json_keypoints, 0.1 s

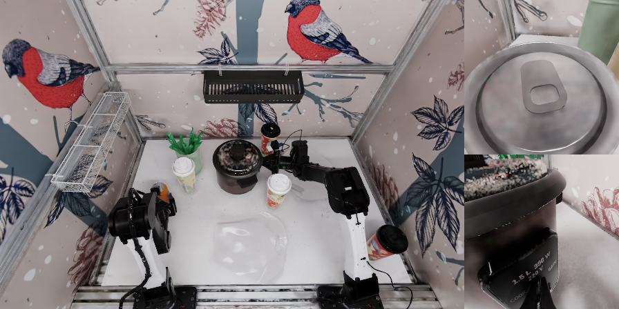R 521 -42 93, 24 95 -21, 95 -28 -15, 0. L 368 378 46, 93 18 -33, 19 -98 0, 61. Camera -105 87 908, 63 0 -77, 0 -100 0
{"right": {"points": [492.0, -155.5, 118.5, 511.7, -39.1, 94.5, 530.7, -44.7, 91.5]}, "left": {"points": [256.3, 355.7, 85.2, 375.3, 337.8, 45.9, 359.9, 417.2, 46.1]}}

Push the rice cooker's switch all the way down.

{"right": {"points": [493.1, -156.0, 99.4, 514.3, -40.0, 75.1, 533.2, -45.8, 72.1]}, "left": {"points": [256.0, 355.8, 82.5, 370.5, 357.9, 41.3, 362.8, 397.2, 41.4]}}
